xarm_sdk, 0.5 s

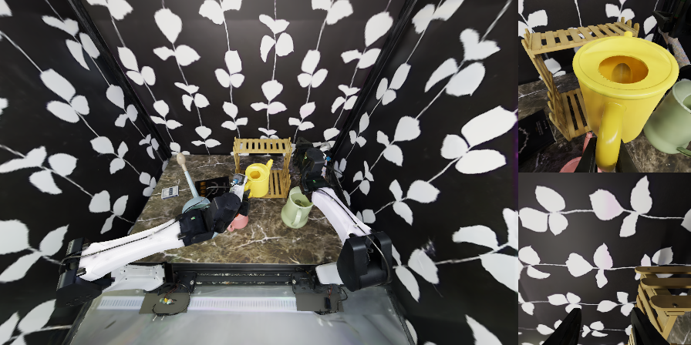R 484 -245 354, 100 0 0, 0 1 -100, 49. L 271 -12 287, 85 -38 -37, -41 -91 1, 16. Camera -55 -58 799, 64 -1 -77, 0 -100 1
right.set_servo_cartesian([483.8, -244.5, 354.4, -90.0, 0.4, -89.8])
right.set_gripper_position(453)
left.set_servo_cartesian([271.4, -11.6, 287.4, 178.3, -68.5, -22.5])
left.set_gripper_position(144)

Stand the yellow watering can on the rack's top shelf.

right.set_gripper_position(464)
left.set_servo_cartesian([373.4, 2.6, 369.6, 180.1, -68.3, -16.0])
left.set_gripper_position(0)
